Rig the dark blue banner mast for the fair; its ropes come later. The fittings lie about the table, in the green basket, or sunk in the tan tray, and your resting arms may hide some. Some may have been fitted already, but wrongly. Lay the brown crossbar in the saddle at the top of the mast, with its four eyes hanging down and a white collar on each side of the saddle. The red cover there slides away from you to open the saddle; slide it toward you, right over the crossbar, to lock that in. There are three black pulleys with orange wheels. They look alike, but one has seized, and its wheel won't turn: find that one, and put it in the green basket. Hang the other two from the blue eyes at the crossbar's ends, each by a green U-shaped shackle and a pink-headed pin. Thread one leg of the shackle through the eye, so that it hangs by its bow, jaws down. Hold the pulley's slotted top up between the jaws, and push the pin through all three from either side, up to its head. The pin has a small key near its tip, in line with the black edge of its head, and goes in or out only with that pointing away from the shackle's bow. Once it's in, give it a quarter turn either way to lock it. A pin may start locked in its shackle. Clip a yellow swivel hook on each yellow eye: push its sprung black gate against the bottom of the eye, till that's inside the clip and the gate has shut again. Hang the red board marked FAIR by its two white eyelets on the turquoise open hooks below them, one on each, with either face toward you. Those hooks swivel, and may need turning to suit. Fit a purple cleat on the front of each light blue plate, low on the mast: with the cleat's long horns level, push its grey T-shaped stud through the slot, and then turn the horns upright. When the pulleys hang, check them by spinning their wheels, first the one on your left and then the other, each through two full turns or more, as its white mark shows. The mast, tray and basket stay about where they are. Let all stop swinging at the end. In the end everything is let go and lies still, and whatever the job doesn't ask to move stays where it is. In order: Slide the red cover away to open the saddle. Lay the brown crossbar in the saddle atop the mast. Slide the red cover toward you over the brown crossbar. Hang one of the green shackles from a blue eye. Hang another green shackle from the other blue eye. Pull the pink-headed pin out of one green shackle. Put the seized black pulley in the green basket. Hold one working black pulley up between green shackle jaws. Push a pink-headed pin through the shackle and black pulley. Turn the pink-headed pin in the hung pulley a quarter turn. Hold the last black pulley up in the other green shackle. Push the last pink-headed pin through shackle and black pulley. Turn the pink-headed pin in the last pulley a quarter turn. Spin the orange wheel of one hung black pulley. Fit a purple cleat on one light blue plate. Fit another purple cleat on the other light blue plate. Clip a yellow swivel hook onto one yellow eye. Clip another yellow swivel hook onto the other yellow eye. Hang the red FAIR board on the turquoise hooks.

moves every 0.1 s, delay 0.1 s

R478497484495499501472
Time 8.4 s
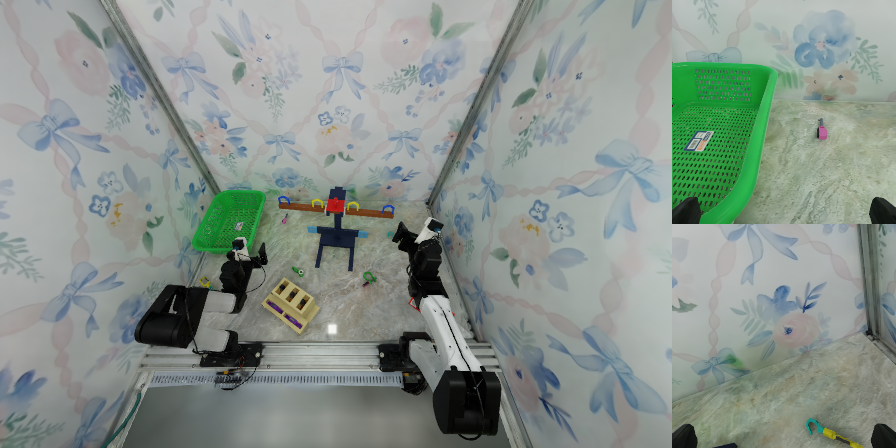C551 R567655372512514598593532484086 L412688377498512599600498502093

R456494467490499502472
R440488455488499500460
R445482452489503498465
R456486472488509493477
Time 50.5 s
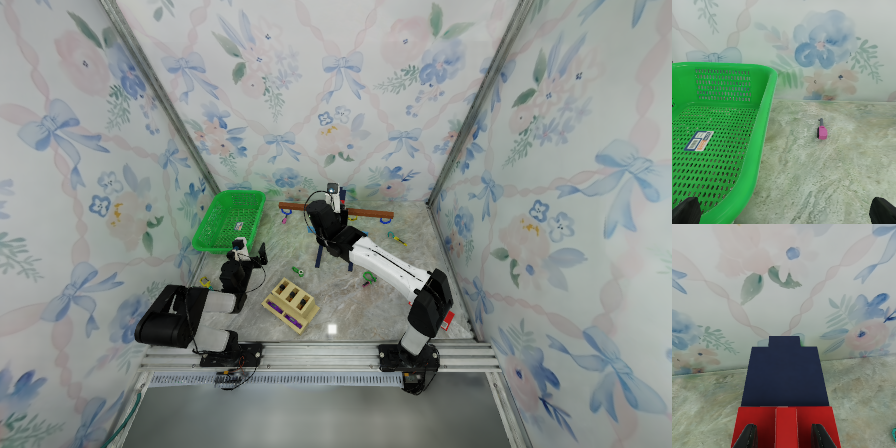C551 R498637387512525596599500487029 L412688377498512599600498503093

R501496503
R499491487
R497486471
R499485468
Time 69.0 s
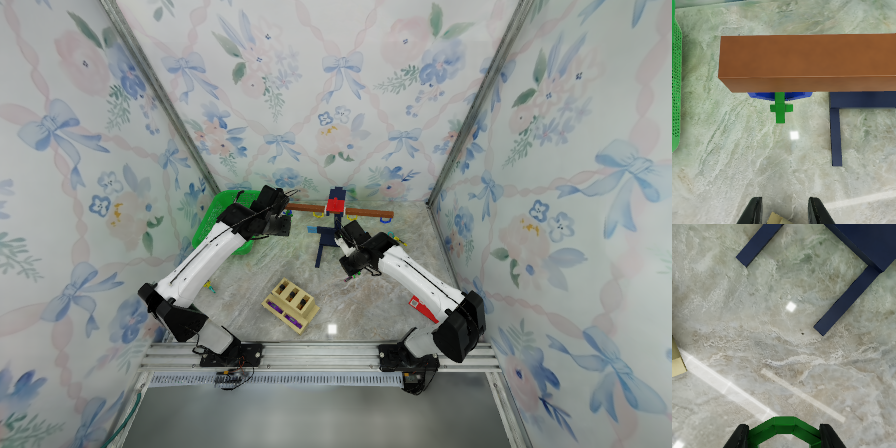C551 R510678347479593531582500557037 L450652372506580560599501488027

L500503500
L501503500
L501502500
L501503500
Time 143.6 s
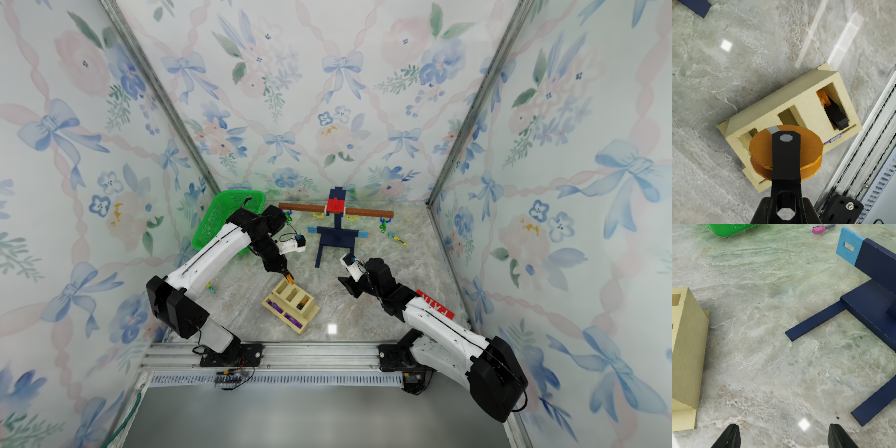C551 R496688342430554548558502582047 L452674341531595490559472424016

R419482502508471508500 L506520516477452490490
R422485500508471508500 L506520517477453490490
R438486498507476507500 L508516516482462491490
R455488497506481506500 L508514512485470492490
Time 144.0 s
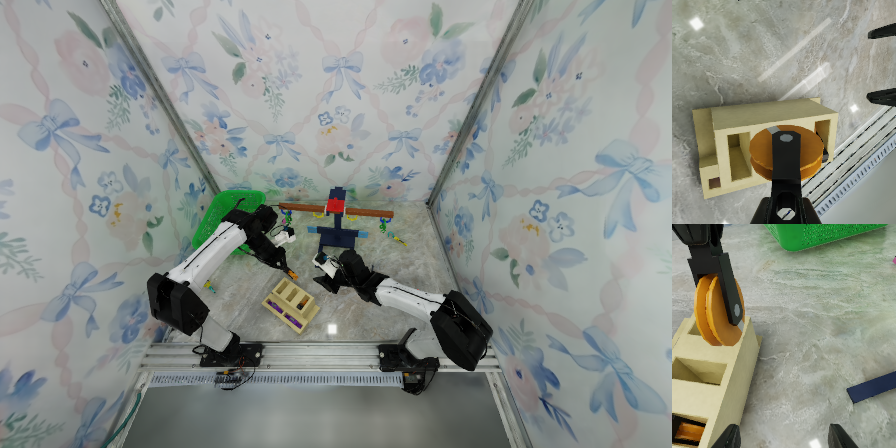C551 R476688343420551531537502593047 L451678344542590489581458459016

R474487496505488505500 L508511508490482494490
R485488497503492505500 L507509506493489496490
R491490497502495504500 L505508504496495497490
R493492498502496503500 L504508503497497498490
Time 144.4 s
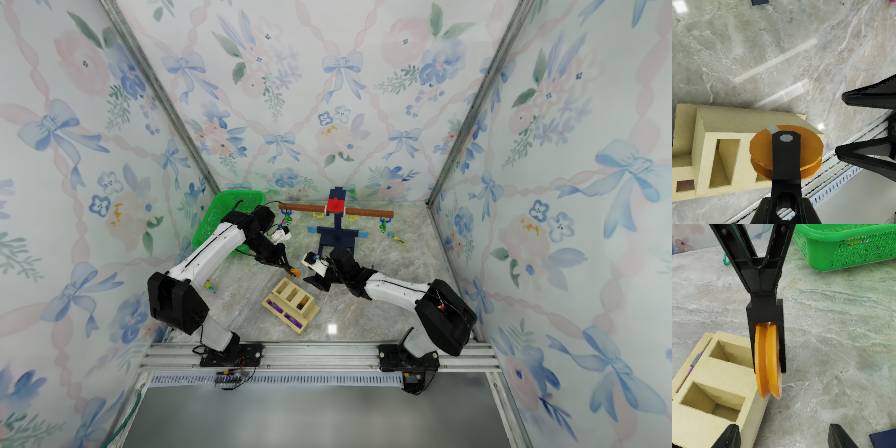C551 R471687343416548526530501595047 L453678346546588489584453474016

R494493499502497502500 L504509502497498498490
R494494499502497502500 L503509502497499498490
R495494500501498502500 L502508502
R496497499 L502506502
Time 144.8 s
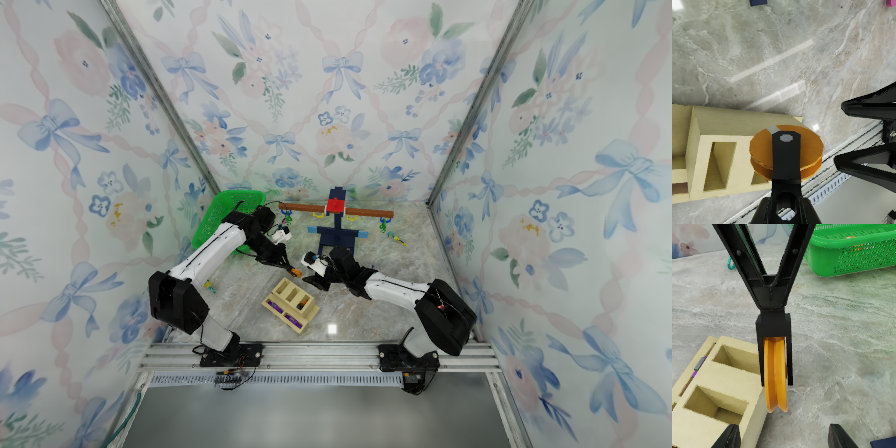C551 R470685343415546525528500596047 L453680346548587488584451476016

R498498499 L501503501
R499500500
hold
hold
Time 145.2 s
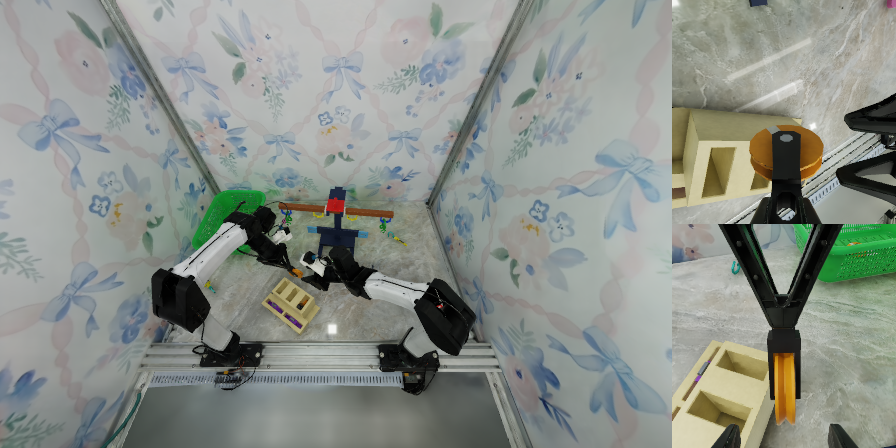C551 R469685343414545524527500596047 L454680346548587488583450476016

hold
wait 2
R493504502501500499500
R484508504
R479511506501499499500
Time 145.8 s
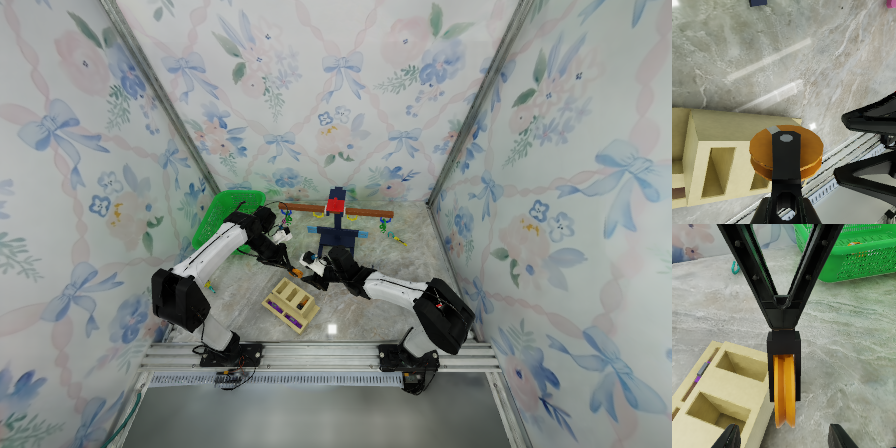C551 R466686343414546523526500597047 L454680346548587488583450476016

R479512508
R481510510
R481507510502502500500
R484505508502502500500
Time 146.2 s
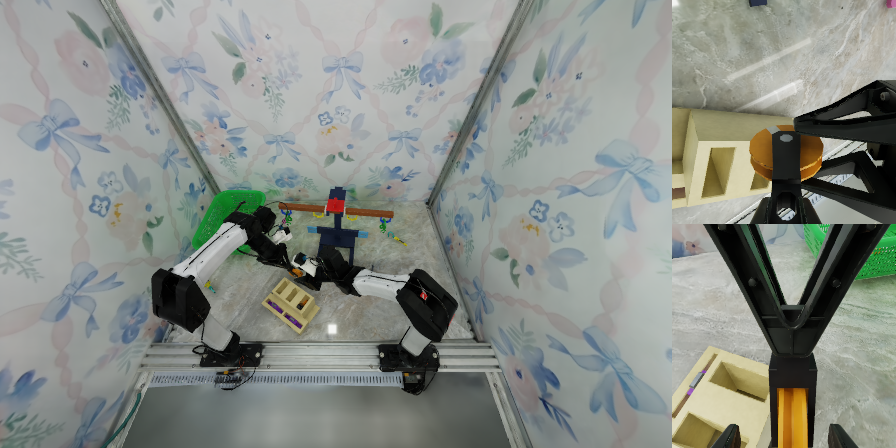C551 R460690344414547521524500597047 L454680346548587488583450476016

R489504507502503500500
R495502506501503500500
R498501505501503500500
R500501504
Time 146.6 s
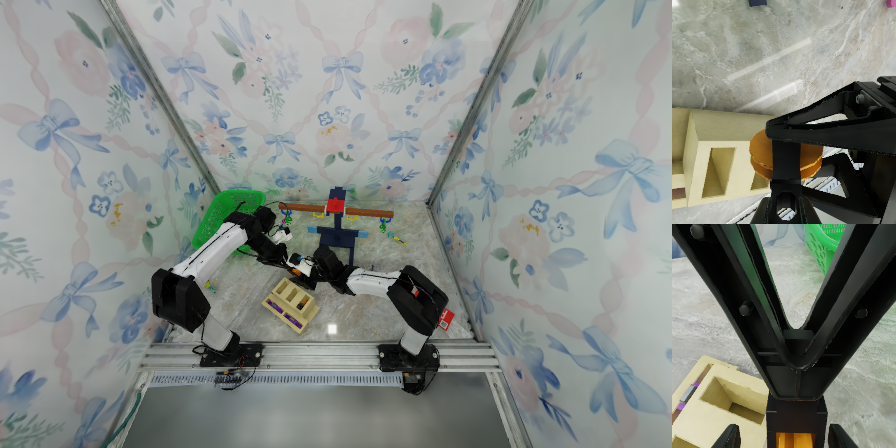C551 R457691345414546522524498597047 L454680346548587488583450476016

R501501504
R501502503
R501502503
R501503502
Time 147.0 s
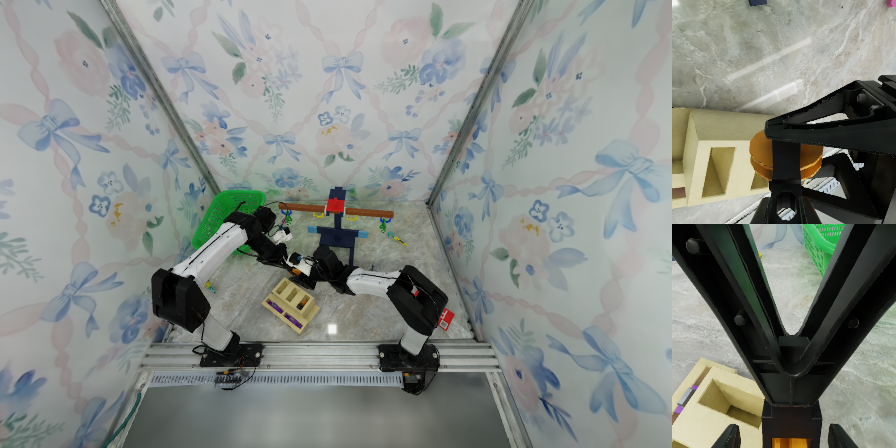C551 R457691346414546523525498597047 L454680346548587488583450476016

R501503501
R501502500
hold
hold
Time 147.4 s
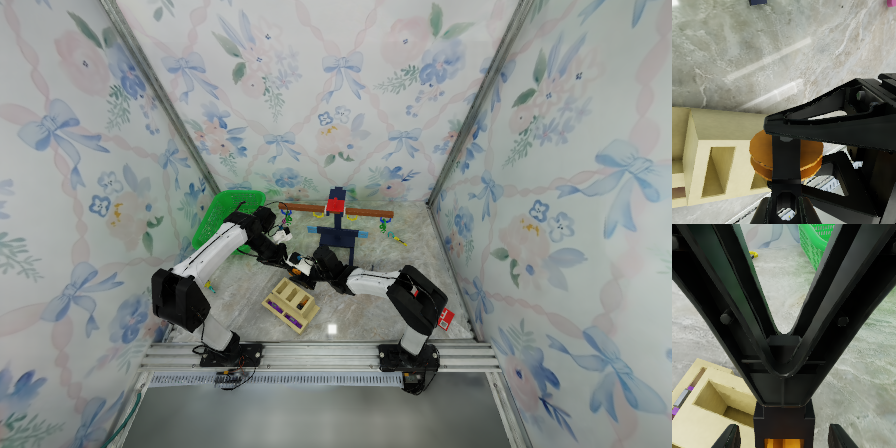C551 R457691346414546524526498597047 L454680346548587488583450476016

hold
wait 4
R501501499499500500465
R501501499499500500465
R501501500500500500481
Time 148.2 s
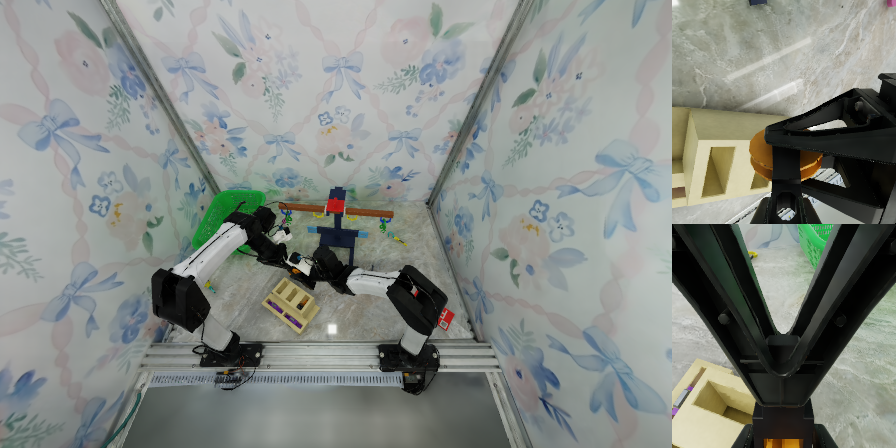C551 R457691346414546524526498597021 L454680346548587488583450476016

R501501500500500500492
R501501500500500500492
R501501500500500500492
hold
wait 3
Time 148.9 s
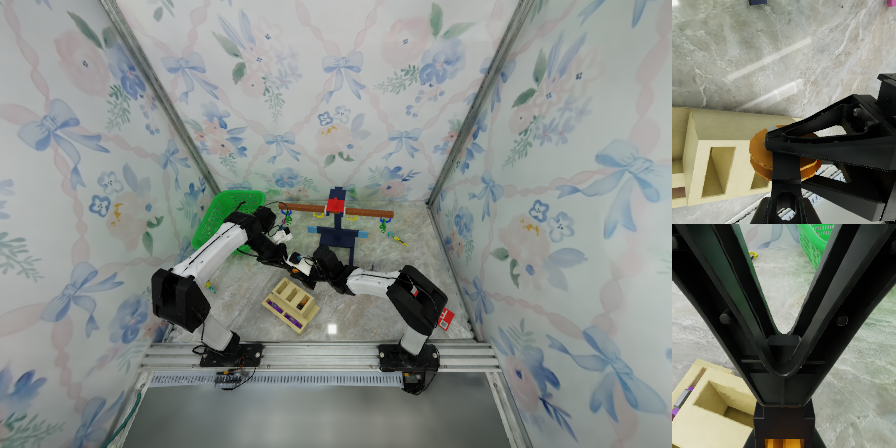C551 R457691346414546524526498597021 L454680346548587488583450476016

hold
L500500500500500501516
L500500500500500501516
L500500500500500501513
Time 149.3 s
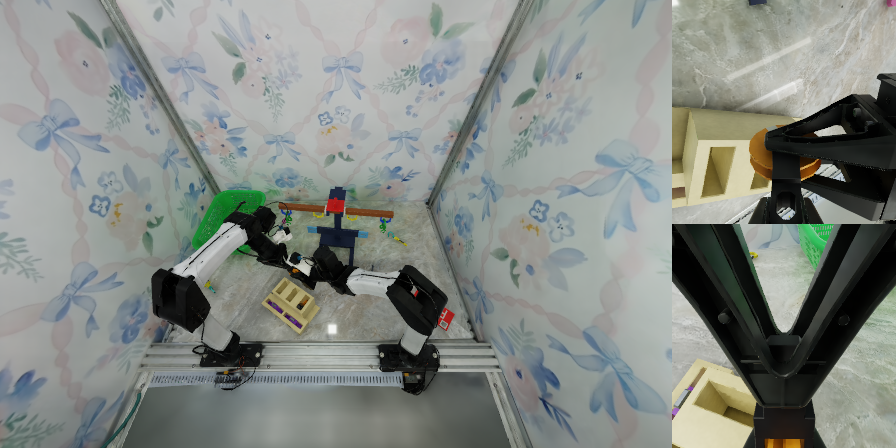C551 R457692346415546524526499597021 L454680346548587487583450476030

R499498501
R499498501
R499498501
R499498501 L490490505502499500500
R499498501 L480481508503499501500
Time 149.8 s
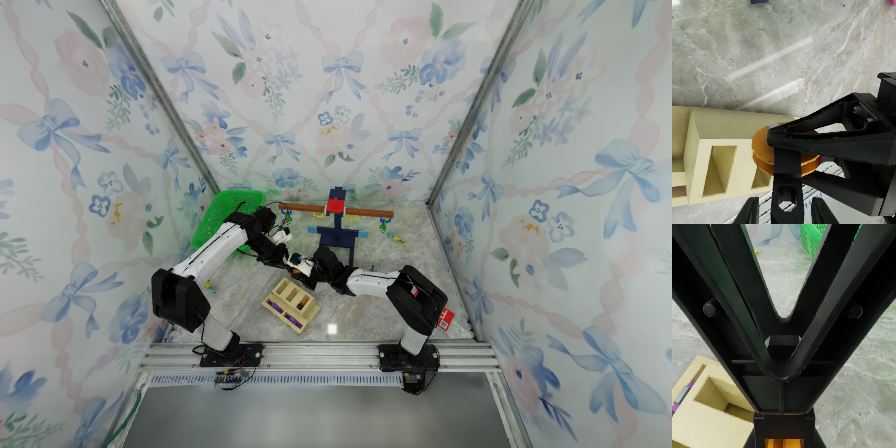C551 R457692346415546524526499597021 L453680346548587487584451476031

R499498501 L462490519509498502506
R499498501 L449504526514498505506
R499498501 L447523535517498508507
R499498501 L451529544520499510500
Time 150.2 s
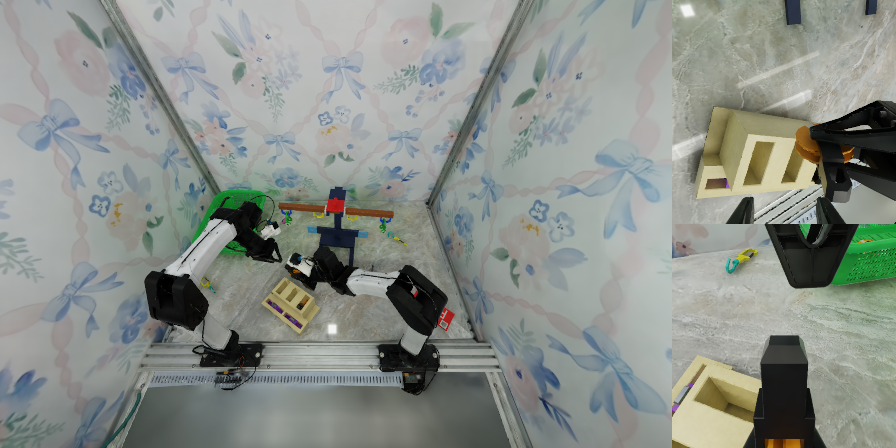C551 R457692346415546524526499597021 L439681353545589496587456479037

R499498500 L469529562524500511500
R498498500 L483530576525499512500
R492495520500501514490 L493534587525497512500
R485493540500502527490 L497534592525495512500
